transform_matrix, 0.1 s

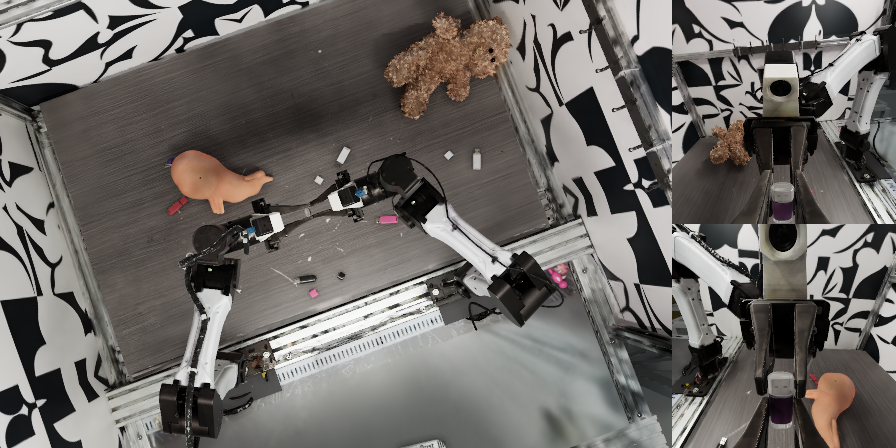R 266 -11 298, 0 100 -4, 100 0 8, 16. L 264 4 325, -4 -100 1, -100 4 -8, 17. Camera 172 -28 1389, 5 -1 -100, -34 -94 0
right matrix: -0.079 0.997 0.002 0.266 0.035 0.001 0.999 -0.011 0.996 0.079 -0.035 0.298; gripper: 0.016
left matrix: -0.082 -0.996 -0.040 0.264 0.010 0.039 -0.999 0.004 0.997 -0.082 0.006 0.325; gripper: 0.017

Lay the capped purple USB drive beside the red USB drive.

right matrix: -0.129 0.992 0.003 0.264 0.009 -0.002 1.000 -0.011 0.992 0.129 -0.009 0.311; gripper: 0.009
left matrix: 0.007 -0.999 -0.049 0.262 -0.033 0.049 -0.998 0.004 0.999 0.009 -0.033 0.300; gripper: 0.010
